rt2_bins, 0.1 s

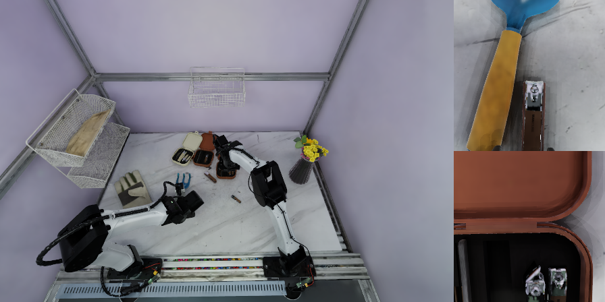R 453 -78 32, 28 -3 -96, -5 -100 2, 10. L 230 137 41, 49 12 -86, 19 -98 -3, 30. Camera -119 -56 883, 63 -1 -78, -1 -100 0

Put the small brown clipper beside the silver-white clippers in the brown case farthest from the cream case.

0 128 128 128 128 128 128 255 128 128 126 128 128 128 172
